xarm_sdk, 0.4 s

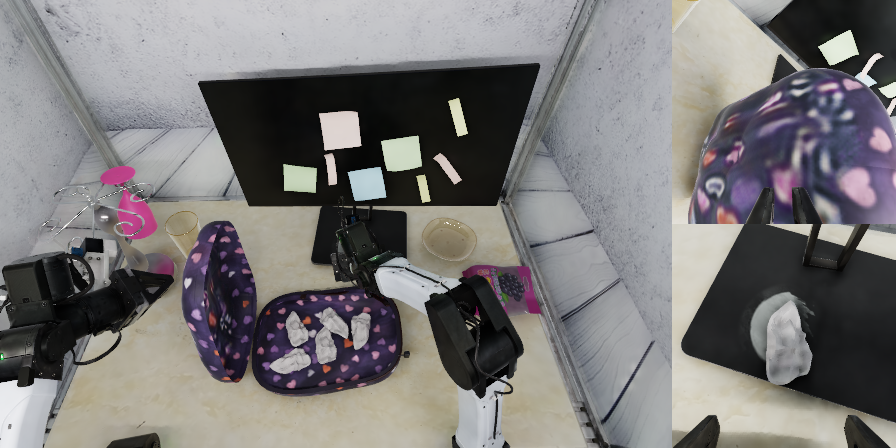R 451 -102 82, 67 9 -74, 18 -98 4, 77. L 248 247 312, 71 -48 -51, 10 -66 75, 10. Camera -119 -67 888, 65 1 -76, -1 -100 -3
right.set_servo_cartesian([451.0, -101.9, 82.5, 176.6, -42.1, 12.6])
right.set_gripper_position(749)
left.set_servo_cartesian([247.5, 246.6, 312.1, 124.4, -24.8, 40.1])
left.set_gripper_position(100)

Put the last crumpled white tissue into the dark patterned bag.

right.set_servo_cartesian([455.7, -100.3, 88.0, 176.2, -43.5, 12.4])
right.set_gripper_position(754)
left.set_servo_cartesian([247.7, 246.6, 312.4, 124.4, -24.8, 40.1])
